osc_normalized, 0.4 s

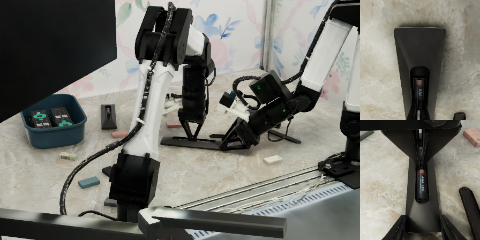R 228 -64 17, 50 61 -62, 77 -64 -1, 43. L 284 6 27, -1 0 -100, 77 -63 -1, 0. Camera -829 658 639, 80 -44 -40, -48 -88 1

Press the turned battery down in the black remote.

[-0.006, -0.012, 0.059, -0.011, 0.012, -0.012, -0.40, 0.007, 0.009, 0.197, -0.020, -0.006, -0.007, 1.00]
